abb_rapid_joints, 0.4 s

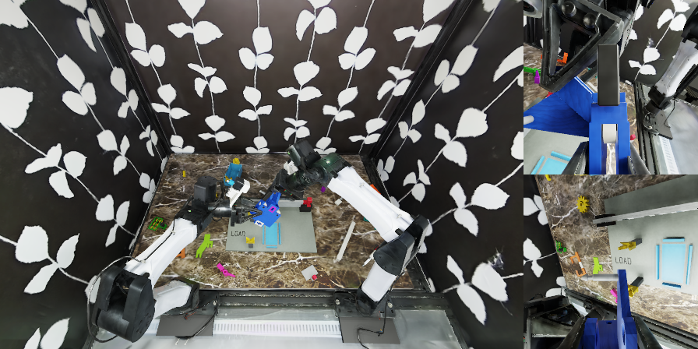R joints 40 102 107 -65 -21 55, 295 11 272, 14 58 -80, -14 -79 -60, 36. L joints -17 68 43 -3 67 4, 232 71 262, 6 -98 -17, -92 -12 38, 27. Camera -124 59 883, 63 0 -77, 1 -100 1
T_ROB_R: MoveAbsJ [39.9,101.6,106.6,-64.8,-21.4,55.3], vmax, fine, tool0;
T_ROB_R: g_MoveTo 35.9;
T_ROB_L: MoveAbsJ [-17.3,68.1,42.8,-2.8,67.0,3.6], vmax, fine, tool0;
T_ROB_L: g_MoveTo 27.0;

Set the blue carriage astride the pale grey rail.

T_ROB_R: MoveAbsJ [39.8,101.6,106.8,-65.0,-21.5,55.3], vmax, fine, tool0;
T_ROB_R: g_MoveTo 0.0;
T_ROB_L: MoveAbsJ [-16.5,68.0,43.2,-4.2,67.7,4.5], vmax, fine, tool0;
T_ROB_L: g_MoveTo 42.0;
